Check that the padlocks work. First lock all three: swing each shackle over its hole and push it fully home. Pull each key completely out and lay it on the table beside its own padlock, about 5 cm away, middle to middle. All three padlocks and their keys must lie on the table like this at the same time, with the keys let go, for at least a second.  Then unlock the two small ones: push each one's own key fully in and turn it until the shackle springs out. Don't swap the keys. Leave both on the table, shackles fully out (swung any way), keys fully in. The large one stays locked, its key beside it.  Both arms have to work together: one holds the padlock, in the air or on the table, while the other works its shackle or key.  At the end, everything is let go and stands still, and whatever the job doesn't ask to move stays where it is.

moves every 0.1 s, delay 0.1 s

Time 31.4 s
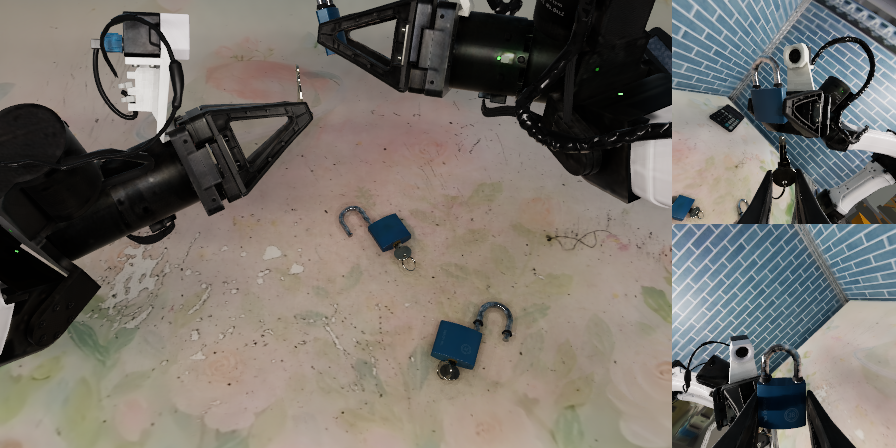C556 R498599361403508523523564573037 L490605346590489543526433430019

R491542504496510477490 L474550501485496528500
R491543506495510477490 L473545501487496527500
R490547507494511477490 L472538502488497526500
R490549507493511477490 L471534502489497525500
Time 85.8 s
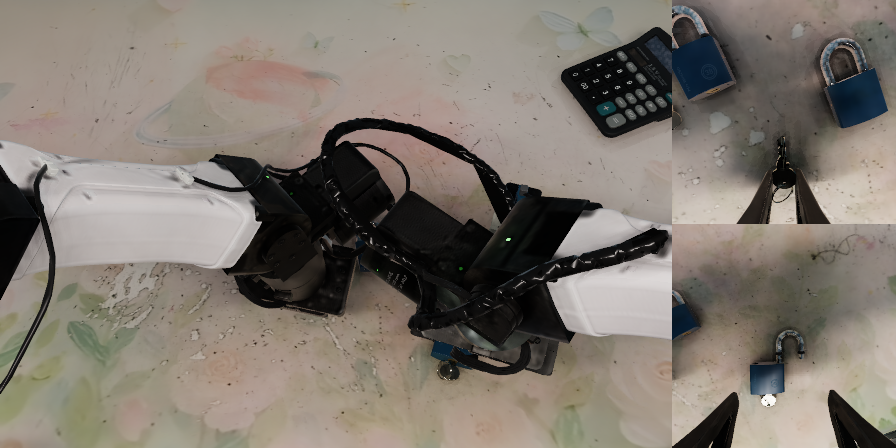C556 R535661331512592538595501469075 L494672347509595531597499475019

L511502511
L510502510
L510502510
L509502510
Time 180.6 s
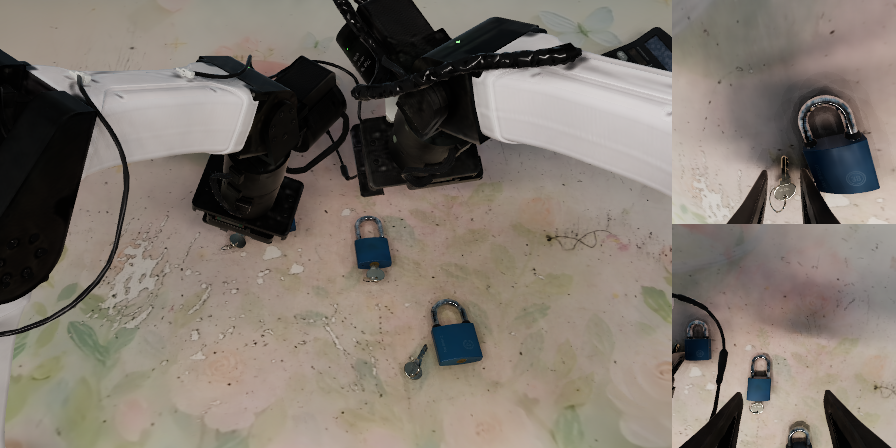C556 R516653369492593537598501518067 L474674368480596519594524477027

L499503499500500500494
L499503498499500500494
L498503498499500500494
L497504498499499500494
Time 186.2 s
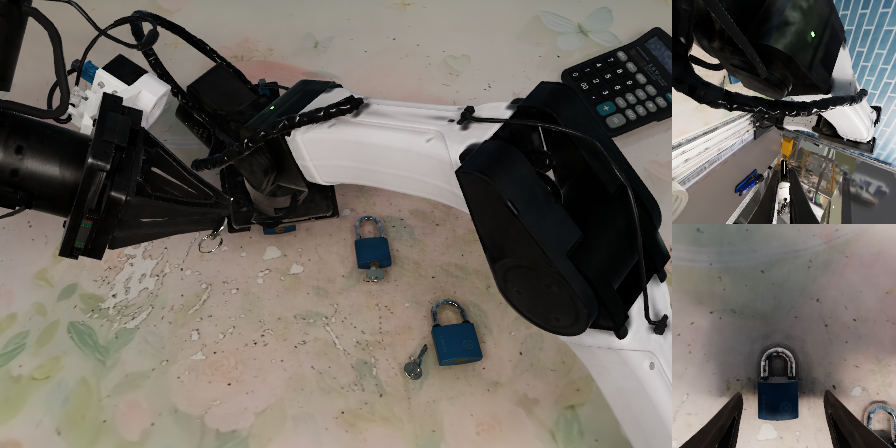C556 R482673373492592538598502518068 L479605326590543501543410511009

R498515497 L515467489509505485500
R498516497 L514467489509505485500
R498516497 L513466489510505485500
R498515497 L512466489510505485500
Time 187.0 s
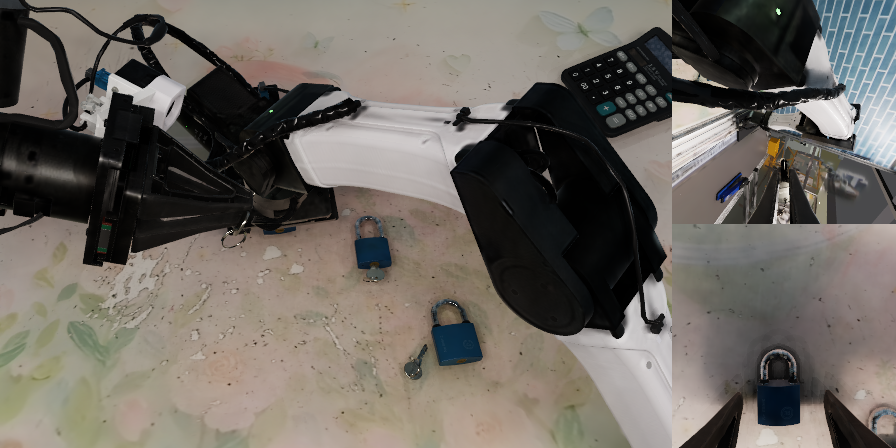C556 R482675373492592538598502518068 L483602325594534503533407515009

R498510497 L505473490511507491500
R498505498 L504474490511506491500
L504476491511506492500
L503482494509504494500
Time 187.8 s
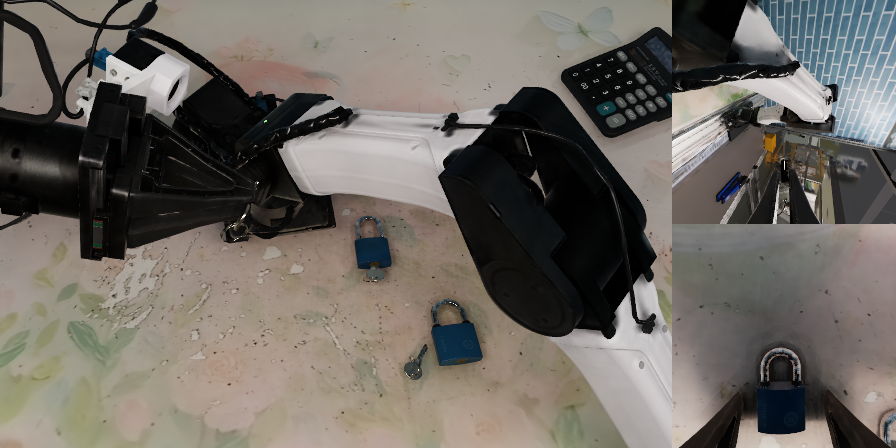C556 R482677372493593537598501517068 L484595322597525499525403504009

L500501502
L500502502
L500502502
L500502502
L500502501
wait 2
R501501500500500500460
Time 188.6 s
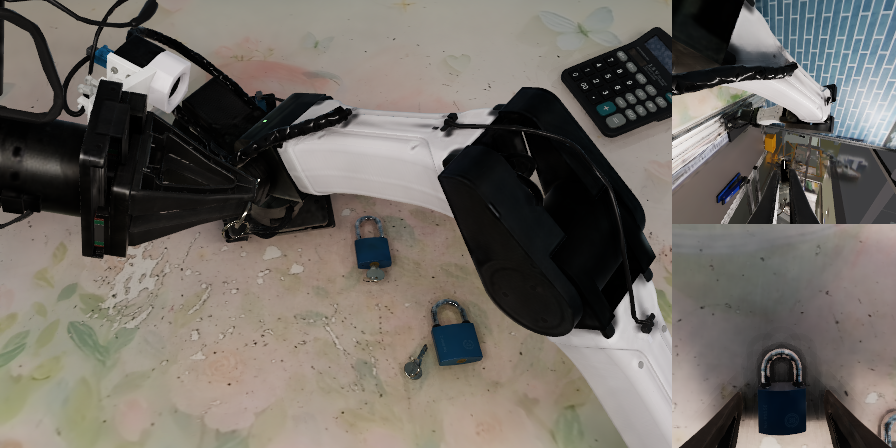C556 R481677372493593537598501517068 L484595322597525499525403503009

R500501499500500500460
R501501499500500500460
R502501499500500499464
R502501499500500499464
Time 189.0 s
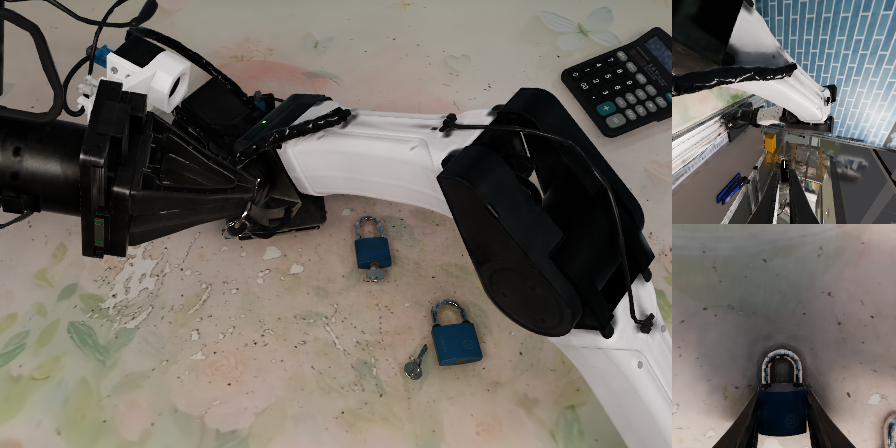C556 R481677373492592538598501517037 L484595322597525499525403503009

R502501499500500499464
R502495499
R502489499
R502476499
R502463499
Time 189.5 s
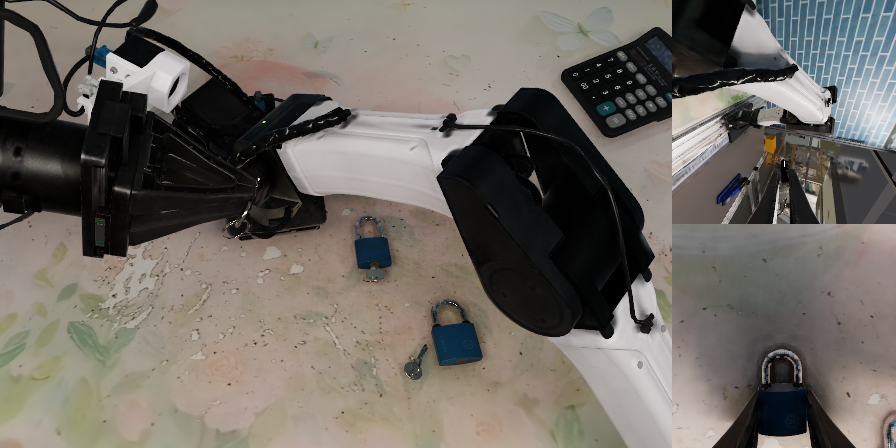C556 R482677372493593537598500517037 L484595322597526500526403503009

R501458500501501506490
R500455502502502513490
R504449499503503521490
R502440498504504529490
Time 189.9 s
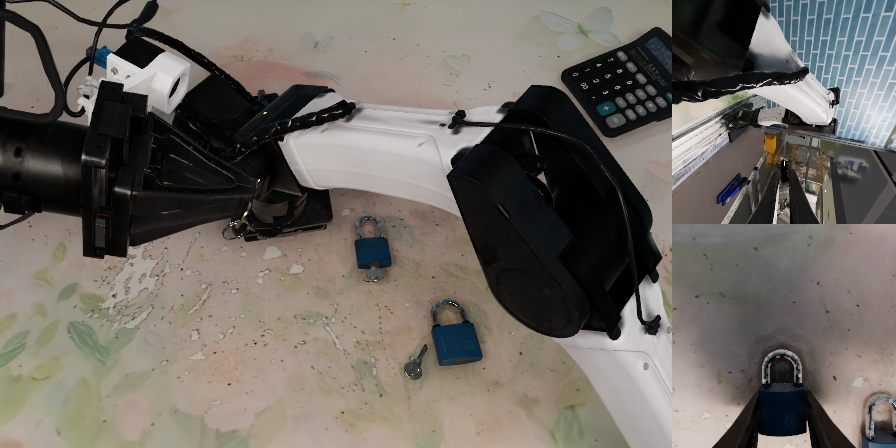C556 R485674368494594533598501517037 L484596322597526500526403503009

R500433501505506535490
R495431504506507539490
R492433503507506540490
R491436500506505540490
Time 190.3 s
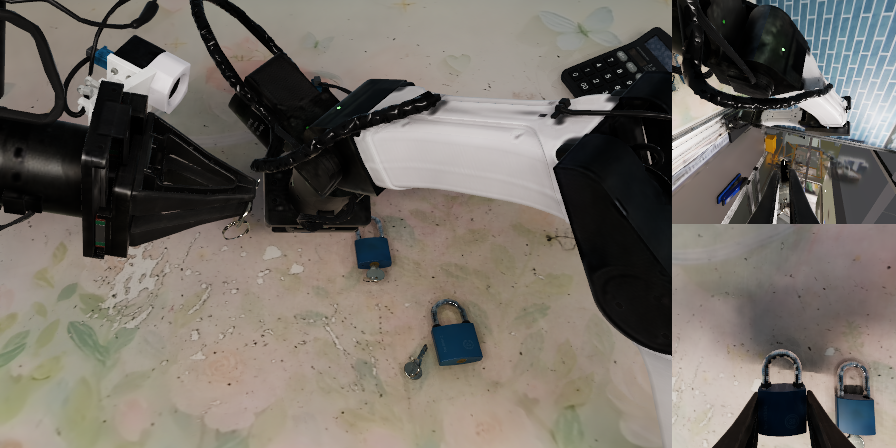C556 R491663365474590535596525509037 L484596322597526500526403503009

R491436499506505540490
R491433499507505540490
R491431499508505541490
R492429499508504541490
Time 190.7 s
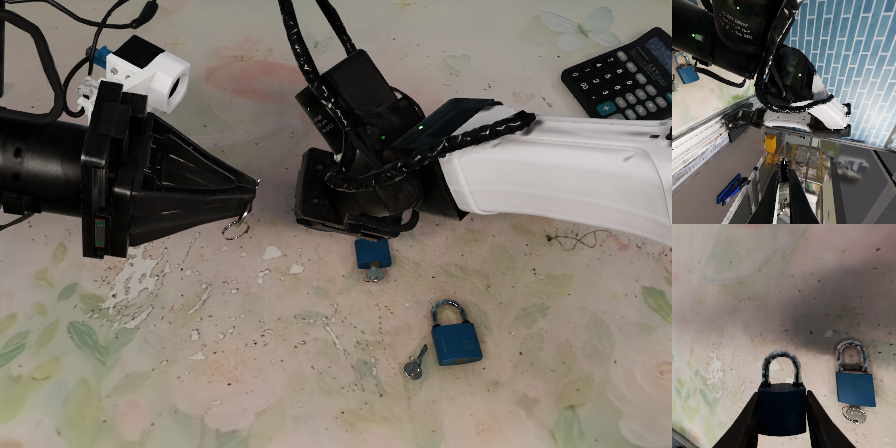C556 R494655360453580537587550502037 L484595322597526500526403503009

R492428499508504541490
R493427498509504541490
R494426496509504541490
R495425495509504541490
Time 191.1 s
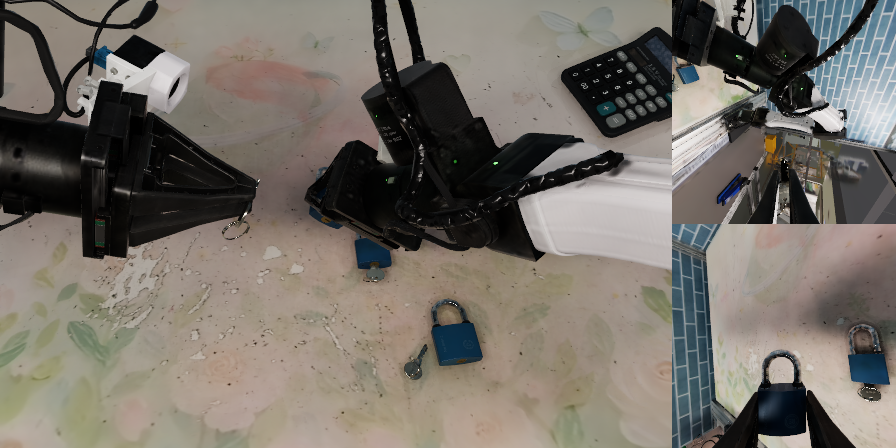C556 R497648357438567541572569496037 L484595322597526500526403503009

R497423496510504541490 L503498500
R498421495511504542490 L507497500
R499421494511504542490 L513495501
R500419492512504541490 L516494503
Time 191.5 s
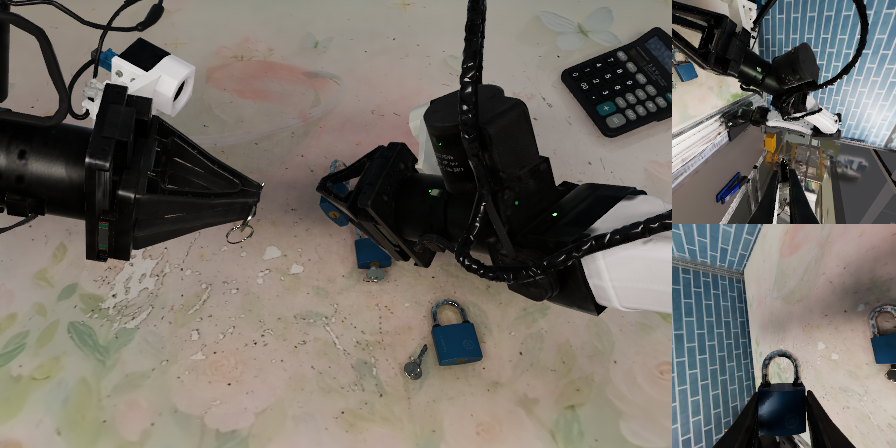C556 R500639353425545548546588491037 L486595321597526498526403504009

R502418492512504541490 L519495507
R500426495513502533490 L513495509
R501426493513502533490 L514494510502497500500
R503425490513503535490 L515495511502497499500
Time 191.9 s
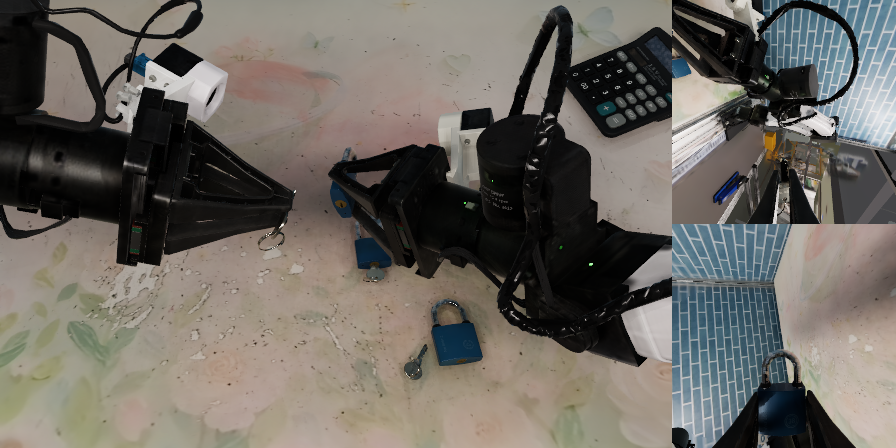C556 R501631351420527553525596489037 L490596321596527497527404505009

R508423486512504538490 L519496511502498499500
R509419483513505540490 L517495512503497499500
R507425489513503533490 L511494511503497498500
R509424488514504533490 L508493510503497498500
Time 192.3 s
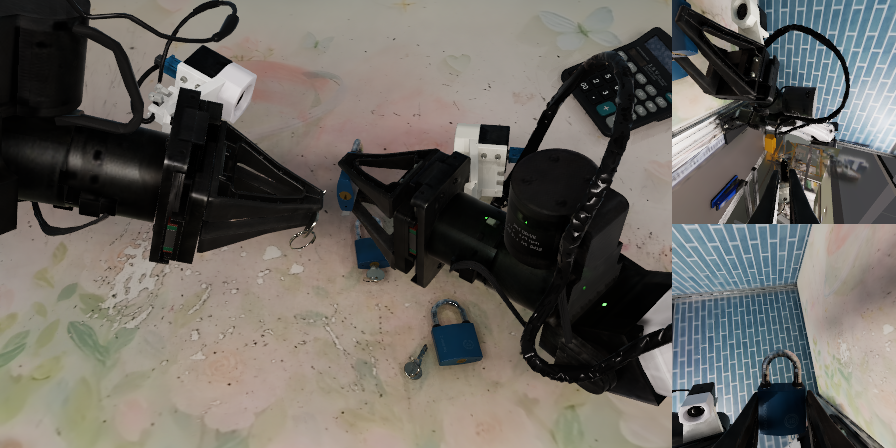C556 R503624347419508558502599489037 L495598322596528497528404506009

R509433492513503527490 L506492508503498498500
R509435487513503528490 L505494509502499499500
R509435486512503528490 L504495510
R510436485512504528490 L503493511502499498500
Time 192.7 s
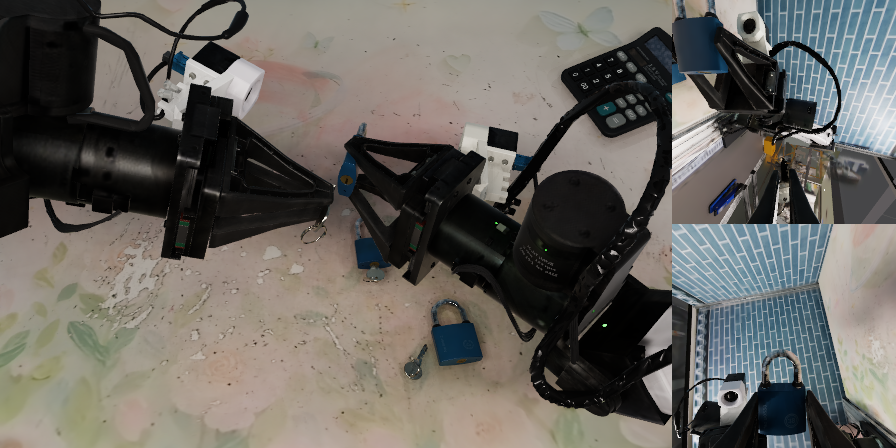C556 R503617346422494562486599491037 L497598323596528498528404506009

R511439487512503525490 L503491509503499498500
R511442489512504524490 L503489508504499497500
R509446489511503522490 L502489509504499498500
R507449488511502521490 L502489509503499498500
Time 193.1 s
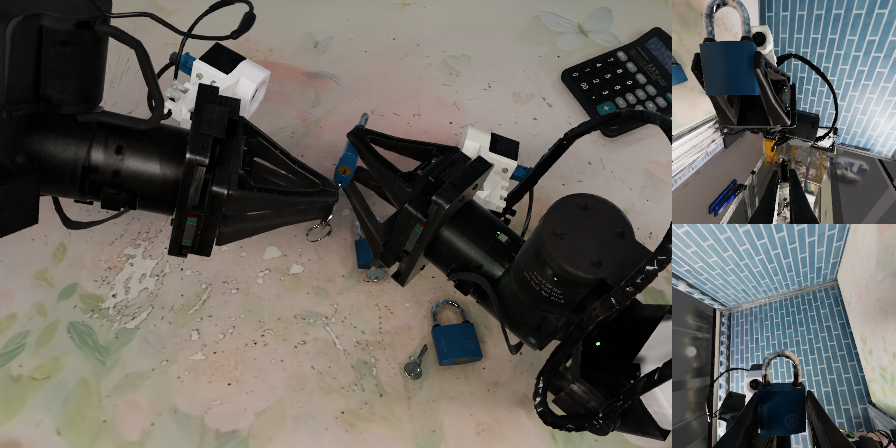C556 R503610343426481564471596495037 L498599324596528498528404506009

R506455490510502520490 L502490509503499498500
R507460492509502517490 L502489510503500498500
R508462493509501514490 L502488511504500498500
R510462493509500513490 L502488512504500497500
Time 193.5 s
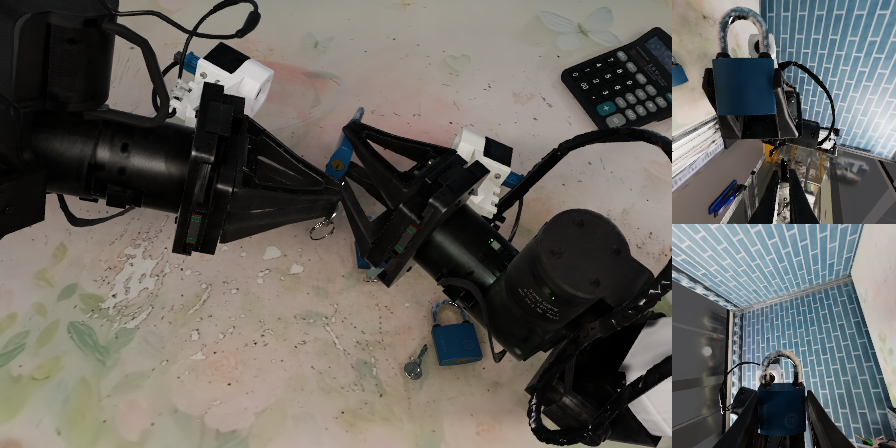C556 R502608342428476566465594496037 L498599325596529498529404507009

R510463493509500512490 L501488510504500497500
R509464493509500512490 L501488508504500497500
R509464493509499511490 L501488506504500497500
R508466493509499510490 L500488506504500497500
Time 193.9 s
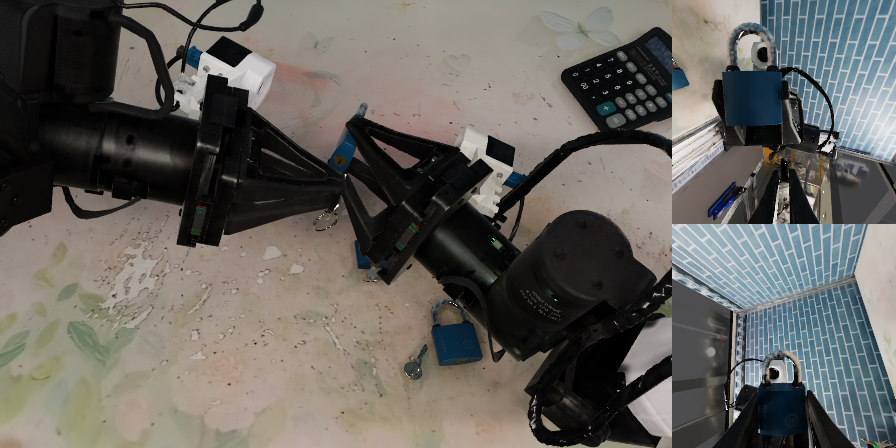C556 R503607342430474566463593497037 L499599326596529499529404507009

R507471493508499509490 L500488505504501497500
R504478494506499507490 L500488505504501498500
R502487497504499504490 L500489504503501498500
R500494499 L501493502
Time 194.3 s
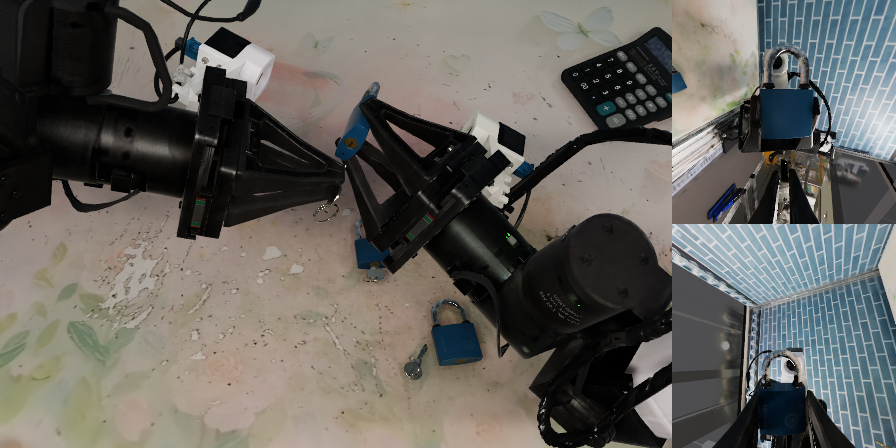C556 R505600341432464564456590503037 L499598327596527499527404505009

R499497500 L500498500
hold
hold
hold
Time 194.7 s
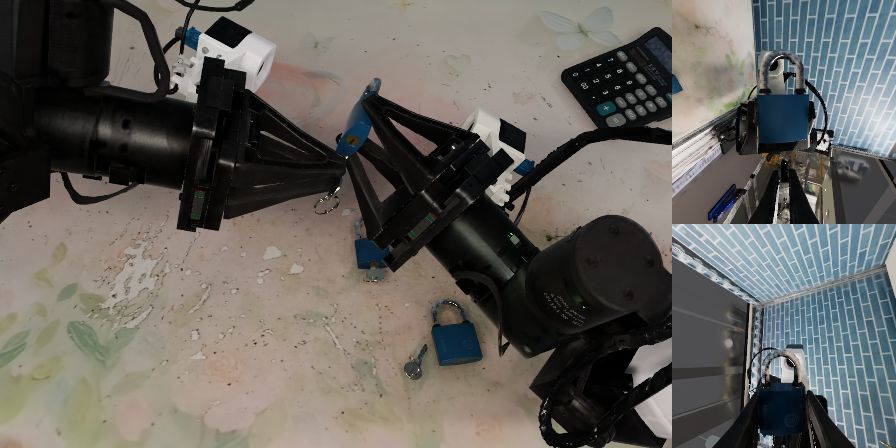C556 R505599340432462563454589504037 L499596328596526499526404504009

hold
hold
R499502501
R499503501
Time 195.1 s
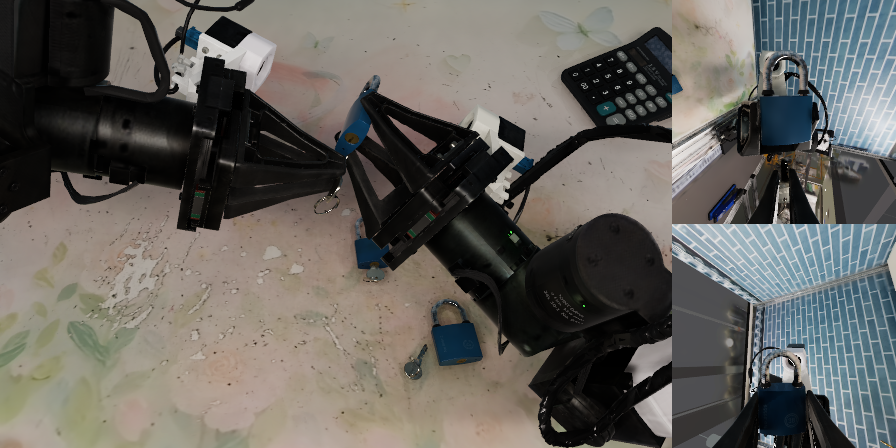C556 R505598340432462563454589504037 L499596328596526499526404504009

R499503501
R499503500
R499503500
R499503501
R500503501
R500503501
R499503501
R500503501
R500502500
R500502500
L499501502
L499502504
L499502505
L499502504
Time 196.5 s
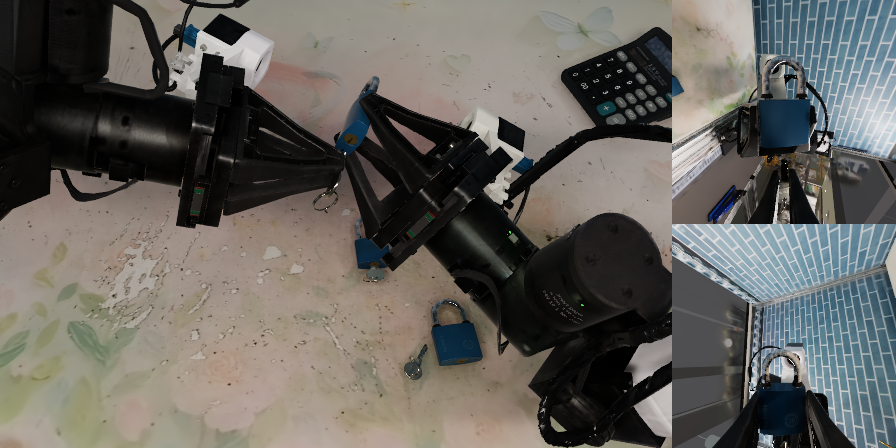C556 R504598340432462563455589504037 L498597329596527500527404504009

L500501503
L501500503
L501500502
L501499502
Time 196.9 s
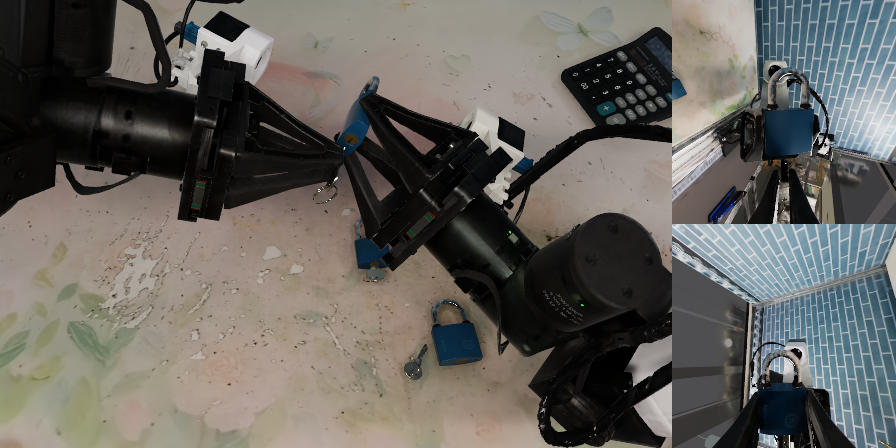C556 R504598340432462563455589504037 L498597330596527500527404505009

hold
hold
hold
hold
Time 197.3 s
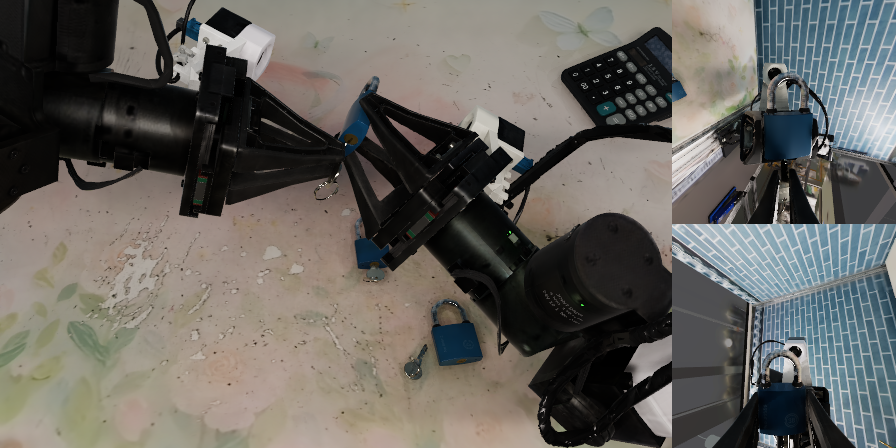C556 R504598340432462563455589504037 L499597331596527500527404504009

hold
hold
hold
hold
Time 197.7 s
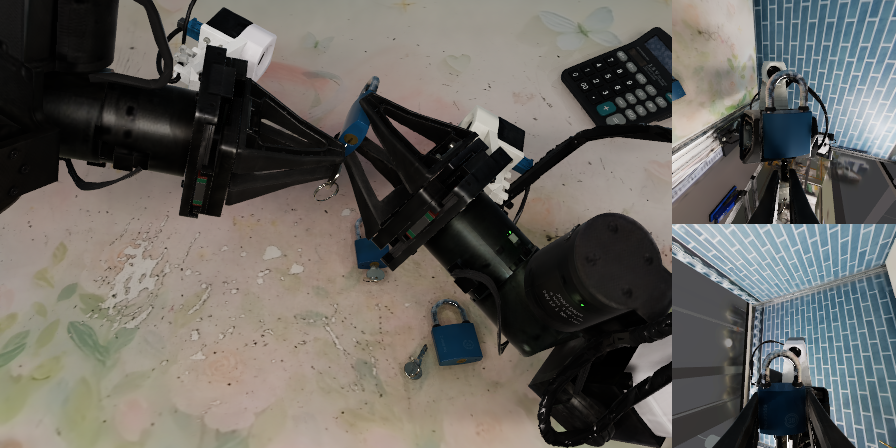C556 R504598340432462563455589504037 L499597331596526499526404504009

hold
L500500502
L500500503
L501500504
L501500504
L501500504
L501500505
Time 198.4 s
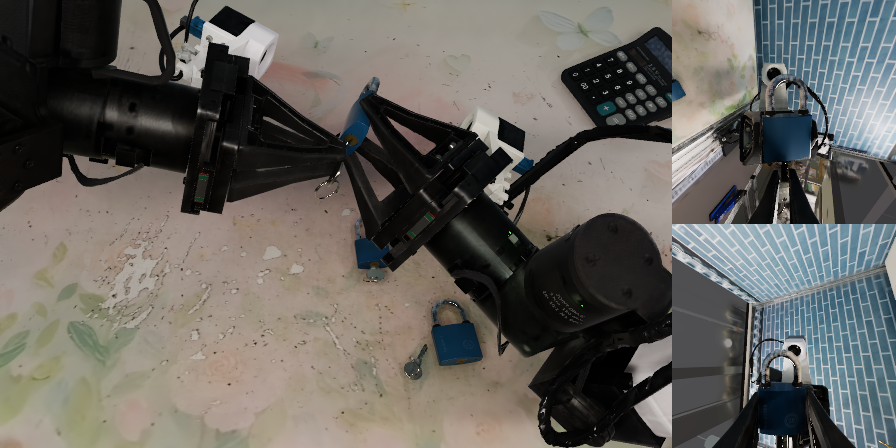C556 R505599340432463563455589504037 L499597331596526498526404504009

L502500507
L502501509
L503501511
L503501511
